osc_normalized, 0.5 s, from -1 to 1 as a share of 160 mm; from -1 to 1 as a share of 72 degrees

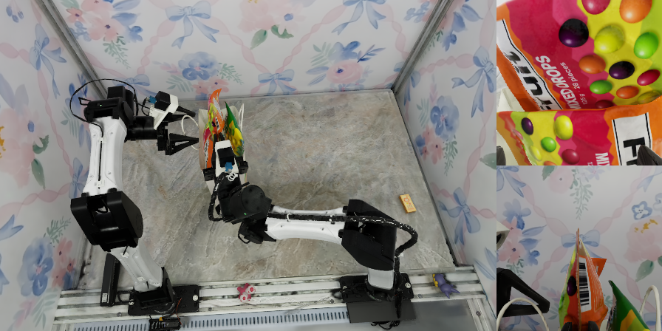R 309 110 366, 95 17 27, 19 -98 -6, 11. L 379 184 325, 13 -96 -26, -99 -14 1, 83. Camera -103 46 970, 49 0 -87, -5 -100 -2

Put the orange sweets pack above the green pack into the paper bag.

[0.019, 0.040, -0.216, 0.019, 0.009, -0.008, 0.81, 0.000, 0.000, 0.000, 0.000, 0.000, 0.000, -0.74]
